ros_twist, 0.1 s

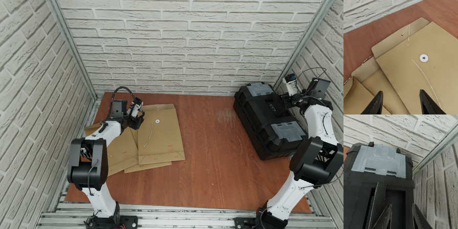R 524 -485 253, 82 0 -57, 21 -93 30, 30. L 477 249 116, 68 -28 -68, -46 -88 -9, 52. Camera -120 70 889, 63 0 -78, 1 -100 1

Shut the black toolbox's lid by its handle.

right_twist: {linear: {x: 0.013, y: -0.034, z: -0.048}, angular: {x: -0.10, y: 0.05, z: 0.04}}
right_gripper: {position: 0.030}
left_twist: {linear: {x: 0.080, y: -0.087, z: -0.037}, angular: {x: 0.10, y: 0.24, z: -0.48}}
left_gripper: {position: 0.052}
